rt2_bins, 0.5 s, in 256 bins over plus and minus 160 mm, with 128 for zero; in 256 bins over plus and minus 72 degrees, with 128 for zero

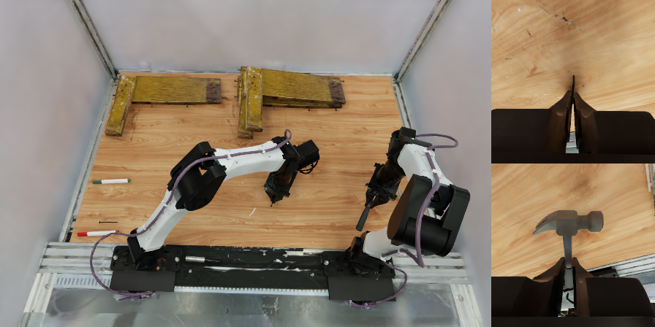R 177 -358 54, -2 0 -100, -49 -87 0, 10. L 200 -71 15, 7 -3 -100, -42 -91 -1, 2. Camera -179 6 934, 48 2 -88, 3 -100 -1

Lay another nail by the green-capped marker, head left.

0 128 128 128 128 128 128 255 128 146 156 129 128 124 255
